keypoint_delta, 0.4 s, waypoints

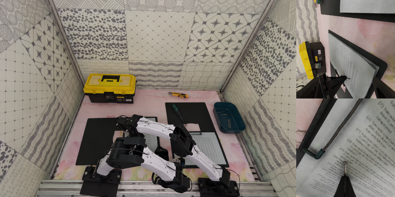R -56 881 404, -1 100 0, 75 1 66, 2. L 86 818 313, -8 55 83, 10 84 -54, 88. Camera 902, 2 75 67, 100 -3 0

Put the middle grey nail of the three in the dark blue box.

R510454505503500502497500496 L500500500500496502500504498
